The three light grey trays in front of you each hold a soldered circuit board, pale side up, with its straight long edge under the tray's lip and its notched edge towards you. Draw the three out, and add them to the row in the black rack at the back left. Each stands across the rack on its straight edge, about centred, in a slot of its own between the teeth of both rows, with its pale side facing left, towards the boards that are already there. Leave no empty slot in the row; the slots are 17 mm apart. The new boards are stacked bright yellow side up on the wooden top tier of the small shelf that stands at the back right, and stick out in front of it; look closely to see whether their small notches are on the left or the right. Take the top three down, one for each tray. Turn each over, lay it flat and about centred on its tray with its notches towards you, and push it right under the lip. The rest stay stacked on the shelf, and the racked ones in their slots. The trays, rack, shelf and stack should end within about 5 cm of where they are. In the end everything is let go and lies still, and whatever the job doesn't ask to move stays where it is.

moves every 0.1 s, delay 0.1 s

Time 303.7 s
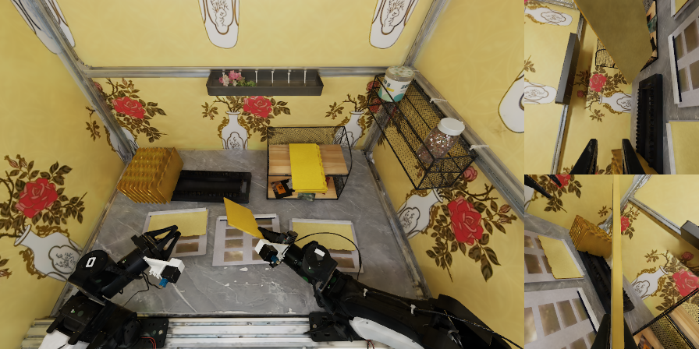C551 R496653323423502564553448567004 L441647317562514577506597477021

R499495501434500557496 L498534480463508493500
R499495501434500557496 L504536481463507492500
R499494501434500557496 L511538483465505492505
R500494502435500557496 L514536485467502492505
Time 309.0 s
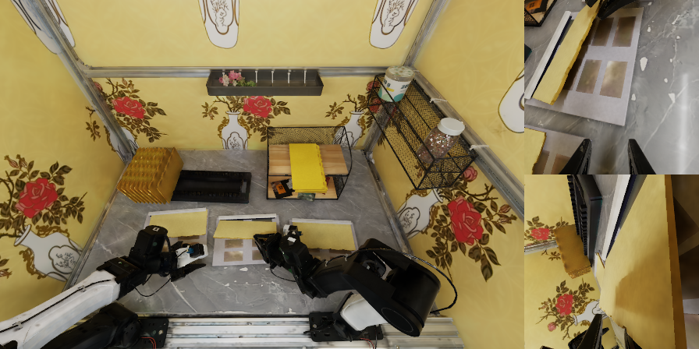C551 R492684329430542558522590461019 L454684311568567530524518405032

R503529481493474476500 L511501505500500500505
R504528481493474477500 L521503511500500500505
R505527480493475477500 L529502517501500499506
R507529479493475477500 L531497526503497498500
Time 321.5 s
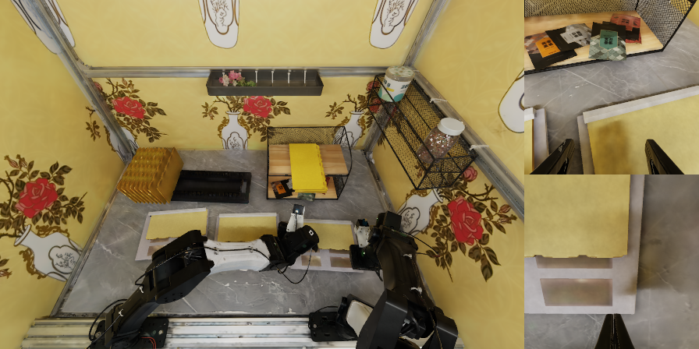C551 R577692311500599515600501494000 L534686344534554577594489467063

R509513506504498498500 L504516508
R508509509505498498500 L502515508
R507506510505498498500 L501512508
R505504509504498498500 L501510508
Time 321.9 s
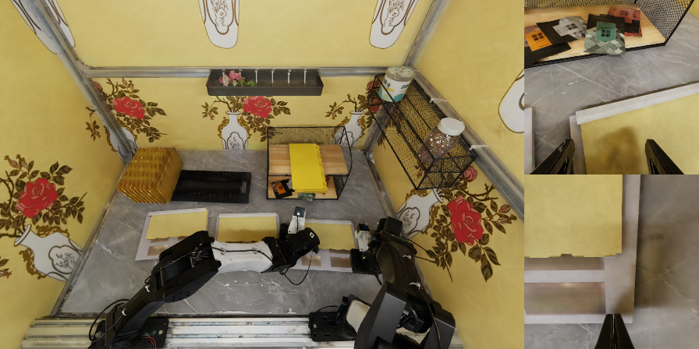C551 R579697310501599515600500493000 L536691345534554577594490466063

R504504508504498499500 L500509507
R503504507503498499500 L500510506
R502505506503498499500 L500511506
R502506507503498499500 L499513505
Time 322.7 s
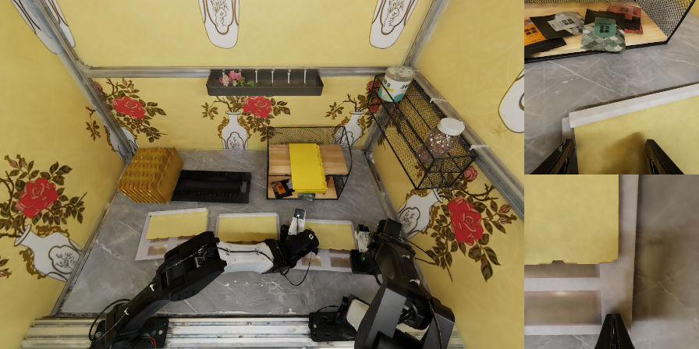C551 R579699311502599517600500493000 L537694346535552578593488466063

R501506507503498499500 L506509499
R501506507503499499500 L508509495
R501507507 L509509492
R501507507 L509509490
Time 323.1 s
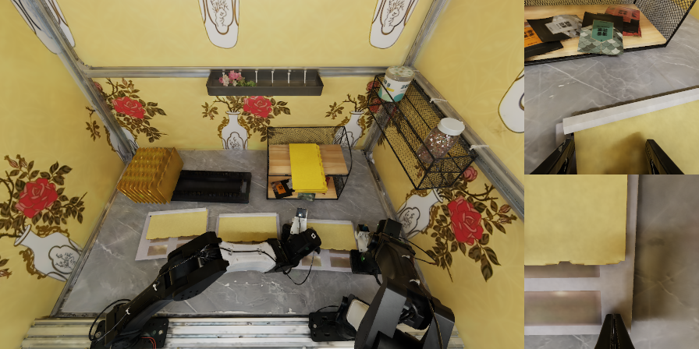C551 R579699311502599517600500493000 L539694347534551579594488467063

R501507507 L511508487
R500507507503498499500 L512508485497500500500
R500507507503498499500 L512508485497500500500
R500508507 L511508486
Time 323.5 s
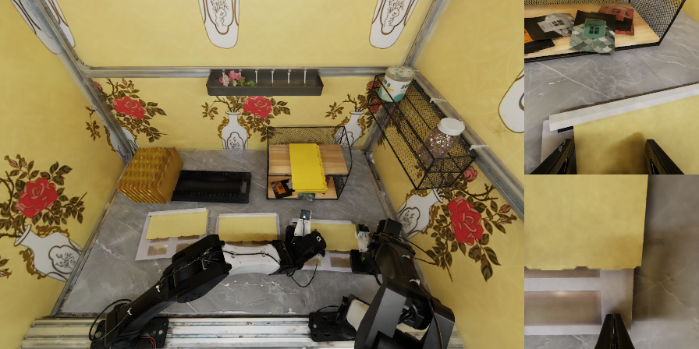C551 R579699311502599517600500493000 L542694345534551579594489467064

R500508507 L509508487
R499508507 L508508488
R499508507 L509508487
R499508507 L506503490
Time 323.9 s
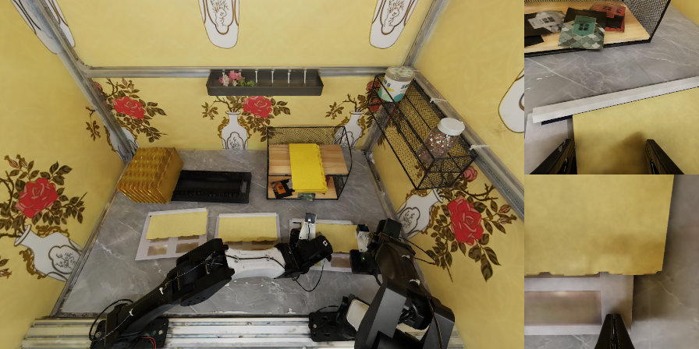C551 R579699311502599517600499493000 L545694342534552579594489467064

R499508508 L503499492
R498491507 L498485495
R498474507 L495471497
R505469516 L493468496503504502500
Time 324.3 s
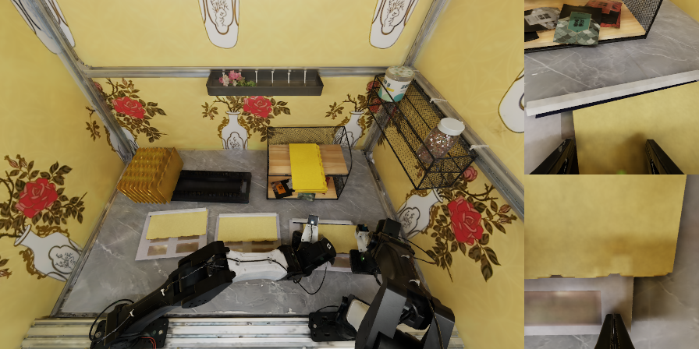C551 R579698311502599516600499494000 L546694340533553578594490467064

R514467525 L492467495507507504500
R519481529 L492469494510510505500
R517493526 L495474495512510505500
R515498523 L497477495512510505500
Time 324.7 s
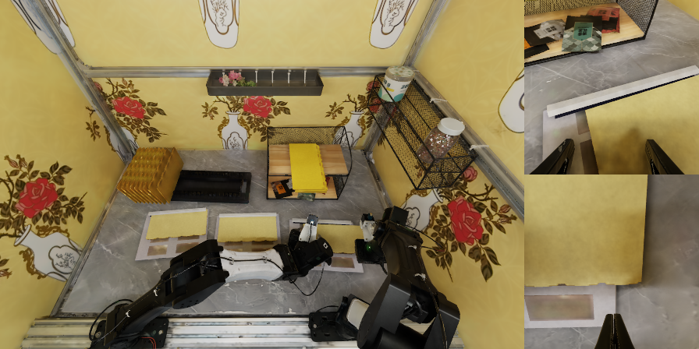C551 R583691317503598517600498493000 L543691338534552578592499461064

R513496523503498501500 L500477496510508503500
R513494525505498500500 L500474497510507501500
R511494524505498499500 L501471498509507500500
R509495522505498499500 L500472498508506499500
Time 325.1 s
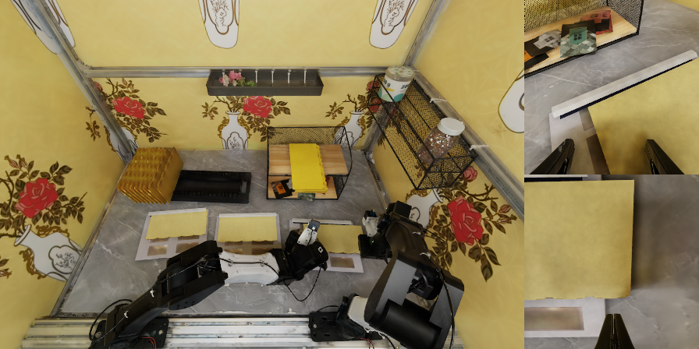C551 R586692320501599514600500493000 L541692337536549579588510453064

R508496521505498500500 L500473498508505499500
R509496520505498500500 L500474498507505498500
R509495521505498500500 L500476497507505499500
R508495521505498499500 L500476497506505499500
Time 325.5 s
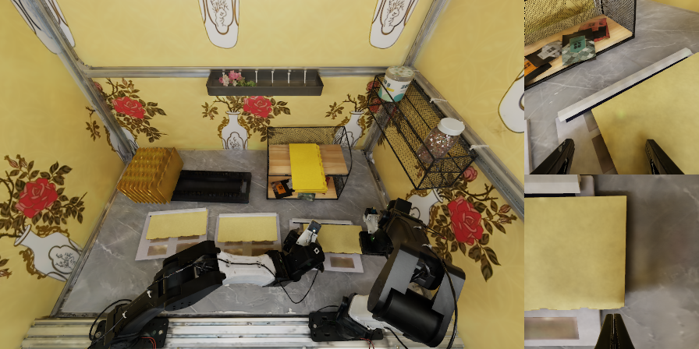C551 R588693323501599514600500494000 L541690337538546580585516450064

R506494518505498499500 L501476498505503497500
R504495515505498500500 L502476498504502496500
R504494513505499500500 L502477498502501495500
R504494513505499500500 L501478498502501495500
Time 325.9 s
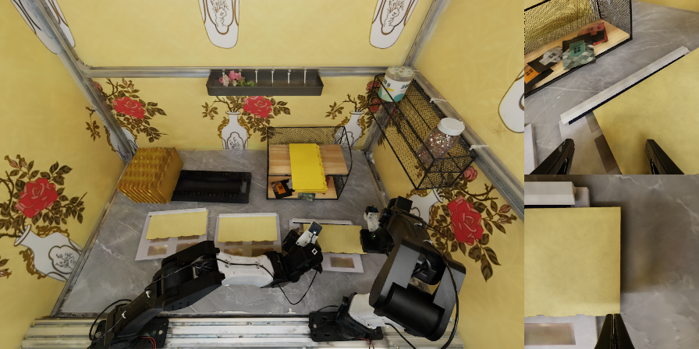C551 R589693325502599514600499494000 L540690336540545580583520448064

R503494513505498500500 L501479499501501495500
R503494513505498500500 L502481499501501495500
R502495511504499500500 L503488499501501497500
R501497507 L501498499
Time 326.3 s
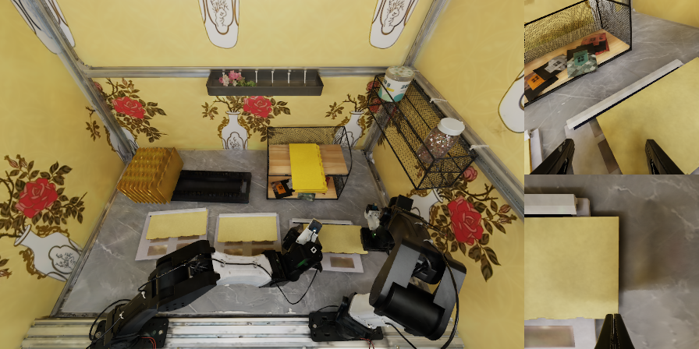C551 R590692327502599517600499494000 L541684336542542581584518448064

R500499503 L499505499
L499506499
L500505499
L500504500
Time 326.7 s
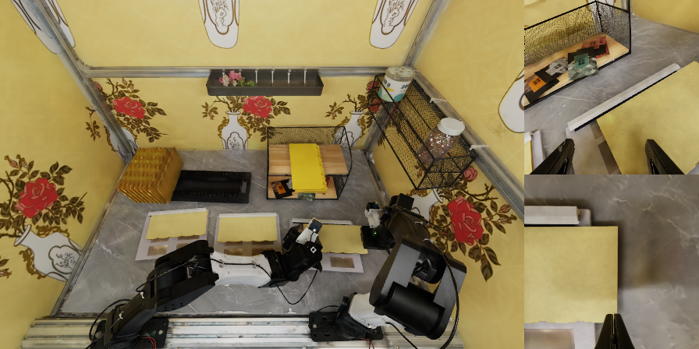C551 R590692328501598519600500495000 L541683336542541581583517447064

L500503500
L501503499
L500503500
L500503500
L500503500
L500503500
L500503500
L500503500
L500503500
L500503500
L500502500
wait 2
L498500499503503503500
L495499497507507507500
L492497495511511510500
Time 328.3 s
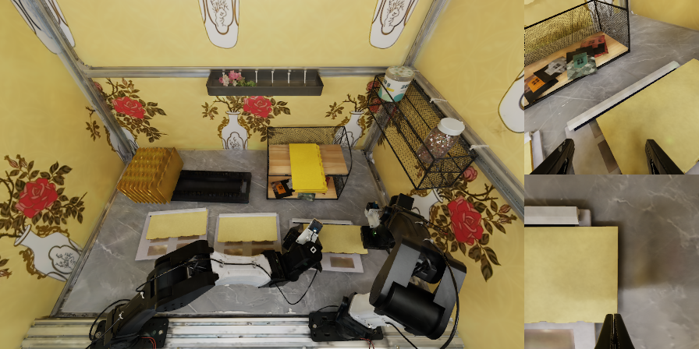C551 R590692328501598519600500495000 L540684336543542580582520446064

L491492493514513512500
L494479494517515510500
L497467495519516508500
L499462495519517507500
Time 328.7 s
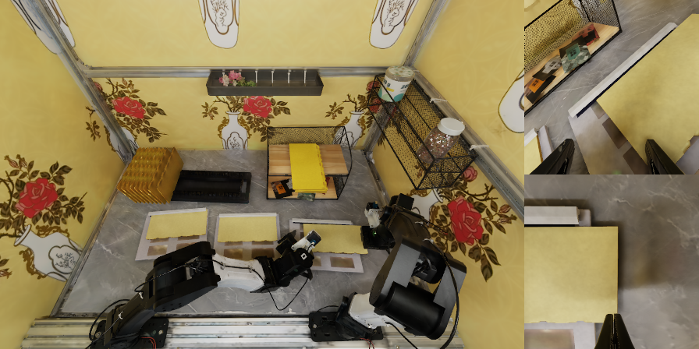C551 R590692328501598519600500495000 L535691333545543578569540439064

L498463496519517507500
L497466496519517508500
L496469495519517508500
R501505500 L496470495519517508500
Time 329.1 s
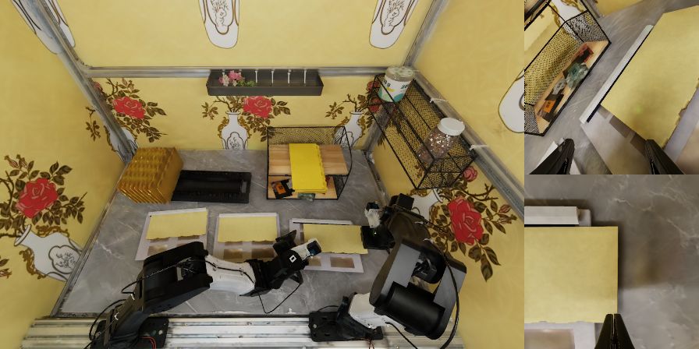C551 R590692328501598519600500495000 L533688329553538576551557436064

R502509500 L495470497519517508500
R502513500 L494470498519517508500
R502514499499501501500 L493469498519517508500
R500514497 L494470498519517508500
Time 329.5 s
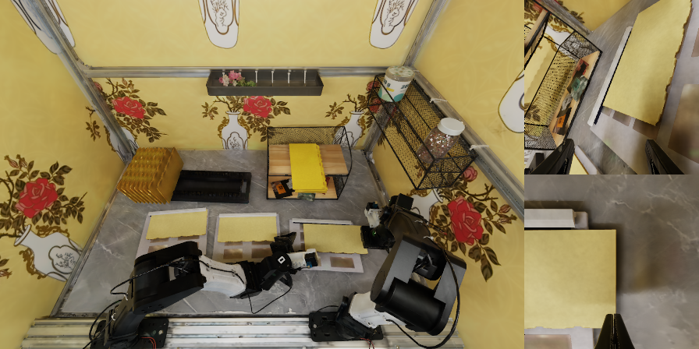C551 R590693329501598519600500494000 L530687327561536571529573438064

R499514496 L496472498519517508500
R498512495 L499475499519517509500
R497512494 L500478500519517509500
R496512493 L502481501519517509500
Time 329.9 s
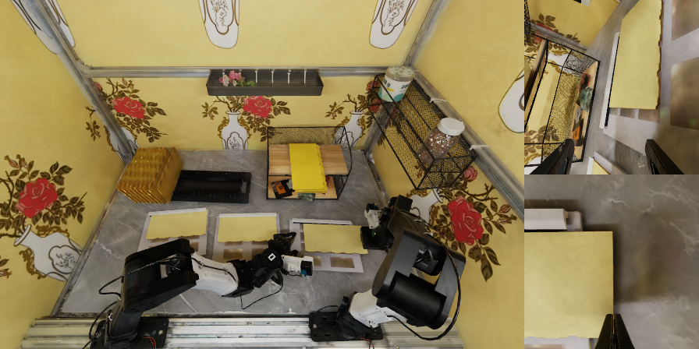C551 R591696329501598518600500494000 L528685326567534565508585447064

R496512492 L503482502519517509500
R496512492 L505484503519517509495
R496512491 L507486503519517510495
R496512491 L508488503518517510494
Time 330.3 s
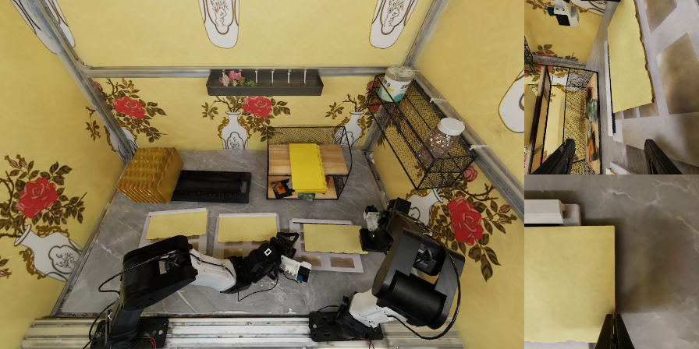C551 R591698328501598518600500494000 L529685326573535559488591461061

R495513491 L510490504518518511500
R495513490 L510492505517517511500
R494513489 L510496505516517511500
R494513488 L506500503512513509500
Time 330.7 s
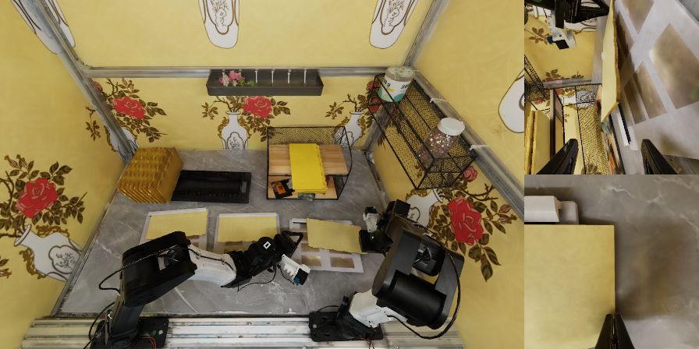C551 R591699328502598520600499493000 L531684327578535553471594480056

R494512488 L506504502512513510494
R494512489 L506508502512513512494
R494512489497499501500 L505508503510511510500
R494512488497499501500 L502506503506507506500
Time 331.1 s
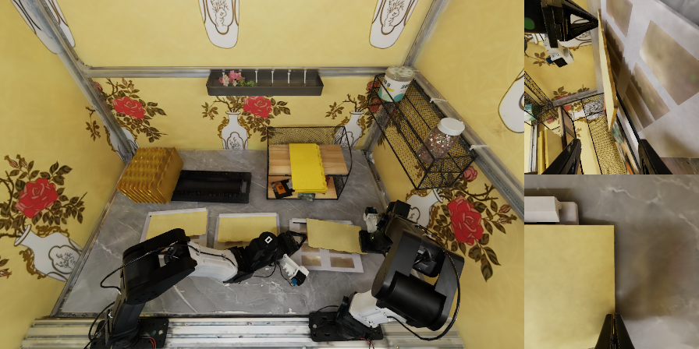C551 R591699328502598521600499493000 L533684328580537547460592496051

R494512488497499501500 L500504503503504503500
R494512488497499501500 L499503503
R494512489497499502500 L500502503
R494512488497499502500 L499502504
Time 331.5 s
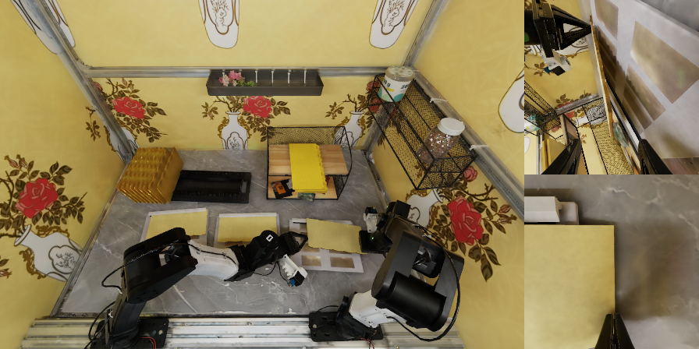C551 R591699328502598521600499493000 L533685328581539545456590502051

R494512488497499502500 L500501503
R494512489497499501500 L500500502
R494512489496499501500 L501498501
R494512488496499501500 L501498500
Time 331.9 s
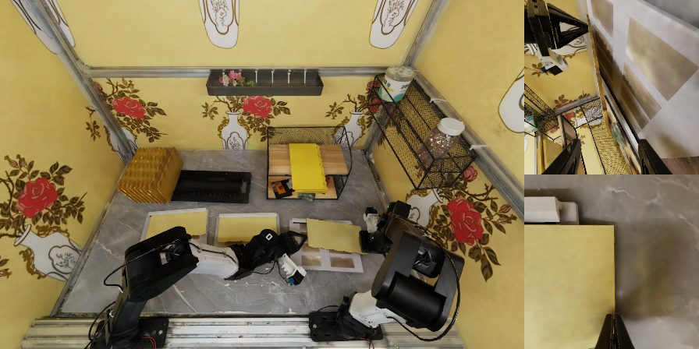C551 R591699328502598521600500493000 L532686329581539545456590502051

R495512488496500501500 L501498501
R495512488497500501500
R494512488497500501500
R494512489497499501500 L506505502
R494513488496499501500 L512510503
R494512488496499501500 L517510503
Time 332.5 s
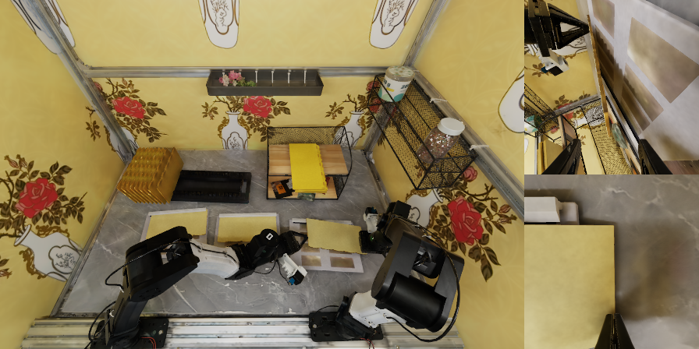C551 R591699328502598521600499493000 L534687329581539544456590502051

R494512488496499501500 L518507502
R494512488496500502500 L518500501
R495512488496500502500 L518499501
R494512488496500501500 L518502499
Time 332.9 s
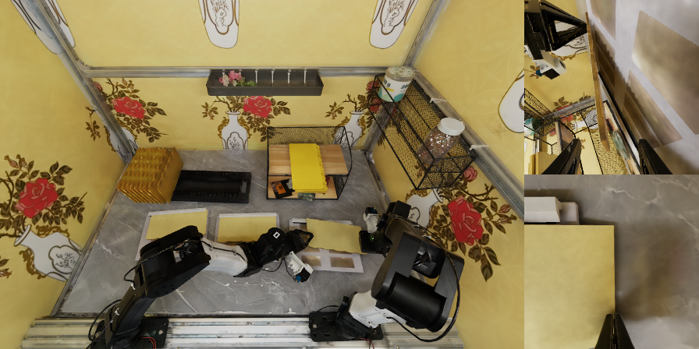C551 R591699328502598521600499493000 L539688332582537545458591503051

R494512489496499501500 L518507497
R494512488496499501500 L512504495498500499482
R495512488496500502500 L507499494498500495482
R495498486496499502500 L503497494498500492475
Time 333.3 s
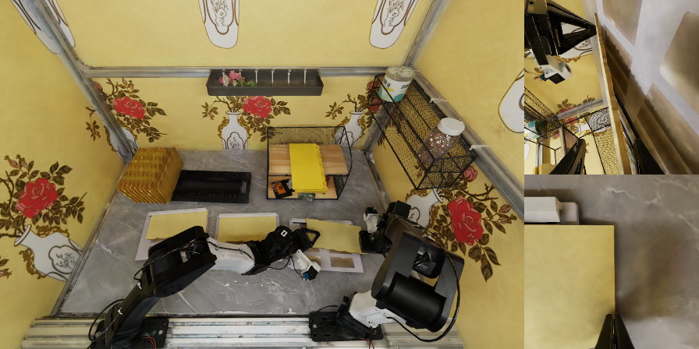C551 R591699328502598521600499493000 L545687333583535544459591503038

R495483485497499501500 L503495495498499490484
R496475484497499501500 L502497494498500491491
R497473486502493498500 L501500493498500494482
R497477488506486495500 L500500493499501496482
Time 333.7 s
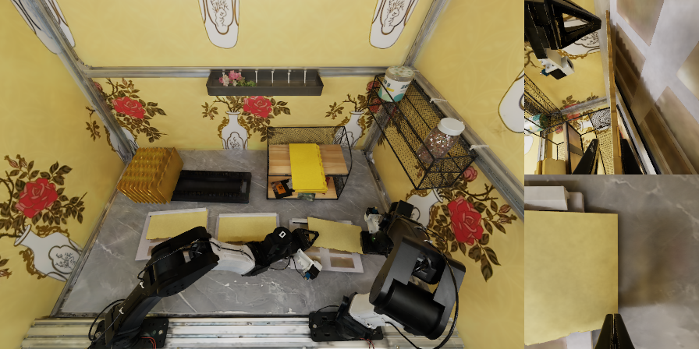C551 R590695326502598520600500494000 L546686333584529545466594502011

R494486485508481494500 L500500493499501497495
R491492485509478493500 L499503493
R489497486509476494500 L499487494499500493500
R490496491510476493500 L500471494499500487496
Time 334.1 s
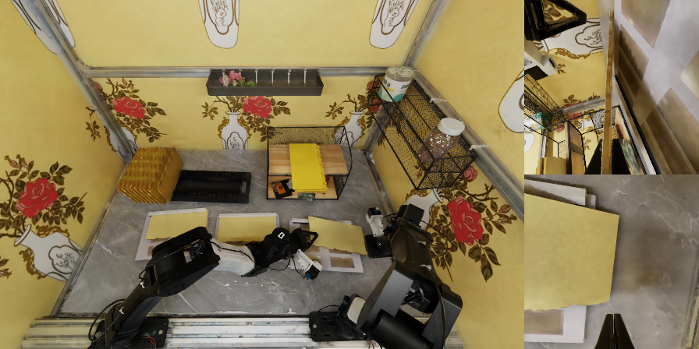C551 R591689322506596529599492508000 L546686333585527545469595502004

R493497496509480495500 L501467495500500486496
R493497497510481495500 L491460490498498483496
R493497497511480495500 L480457484496495481496
R493498497510482495500 L478457484496494482496
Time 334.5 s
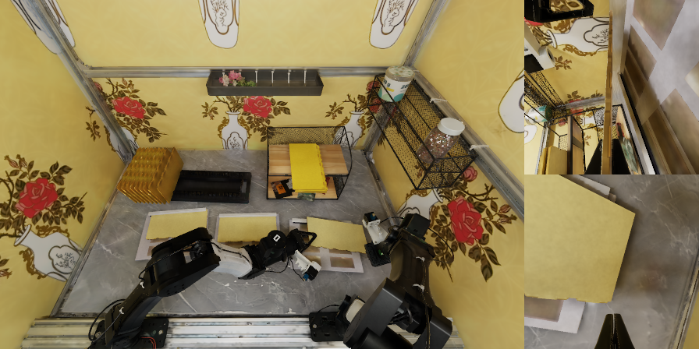C551 R591687320506592538596484524000 L543685331587522545476597498004

R492496499510482495500 L475451485495491480496
R491496499510481495500 L471448486495489479496
R491497498510482495500 L466454486494487480496
R490497498511482495514 L465457486493487480496
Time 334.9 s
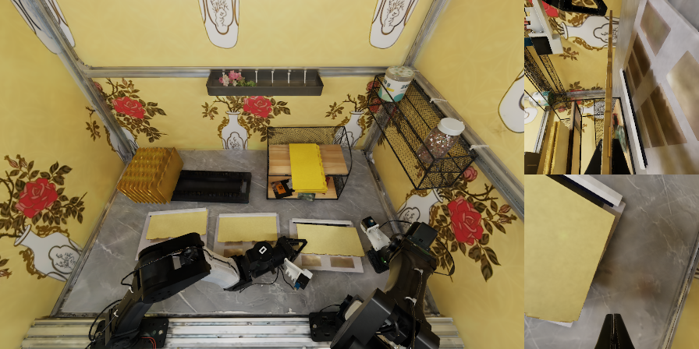C551 R590686318505589546590476536000 L534681324586517549486598489004

R489497499511481495505 L463459487492486480496
R489497499511481495500 L463461488492486481496
R488496499511480495500 L461461490492485480496
R487496499511480495505 L460462491492485479496
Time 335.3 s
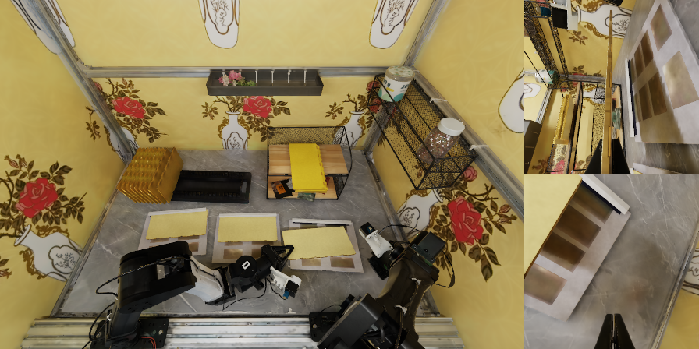C551 R590684317503584554583467546000 L523677318581513556498598479004

R486497499510481495505 L461465492492485480496
R483497499510480496506 L458467495491485481496
R481497500510479496506 L456467498491485480496
R481498500510481497505 L458469500492486481496
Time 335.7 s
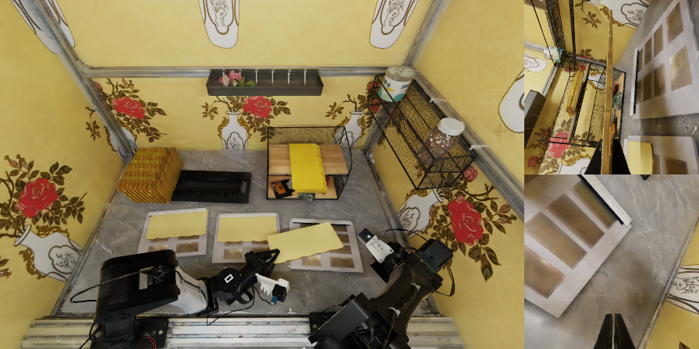C551 R590682317500579562572457555002 L511673313576510565513595471004

R478497501510481497506 L457471504491485481496
R476497502511481497506 L456474505490486481496
R476497502510482497500 L457476506491486483496
R472496506510482497508 L456477509491486483496
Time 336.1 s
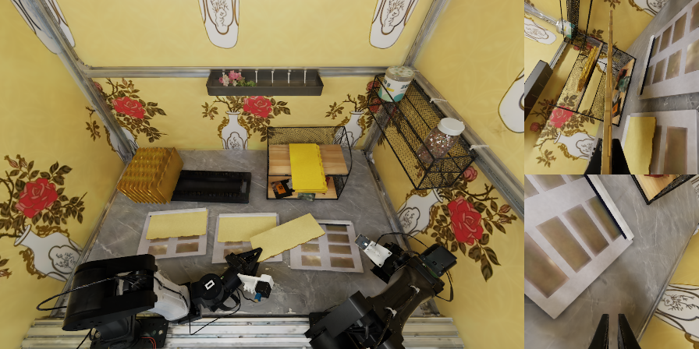C551 R587680318495574568559448561007 L498669313568507573529589465004

R468495510511482497508 L455480512490486483496
R467495511510483498505 L455484512490487485496
R467495513511483498510 L453487515489486486496
R468494515511483497510 L452491515489486487496
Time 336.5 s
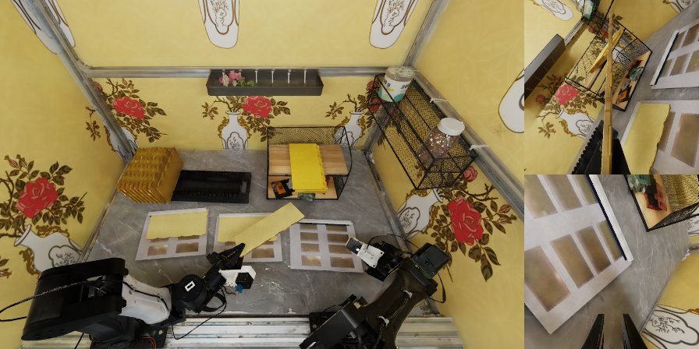C551 R581678320487568572546440565017 L486663315561504579546580461004

R469494515510484497505 L454494514489487489496
R470493516511484496510 L453497514488487490496
R471493516511485497510 L453500515487488490496
R472494515510487498506 L456503514488488492496
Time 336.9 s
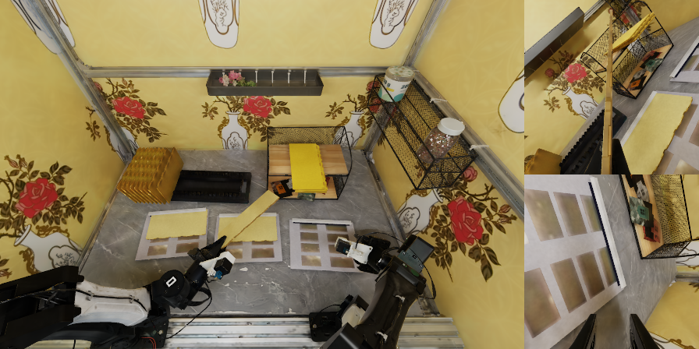C551 R572675325479563575530431566031 L473659319552503586561568460004

R472493515510487498510 L457507516487489492496
R472492516510486498510 L460511516486490493496
R475494515510488498505 L463511516486491494496
R484497510507493499500 L465512516485492493496
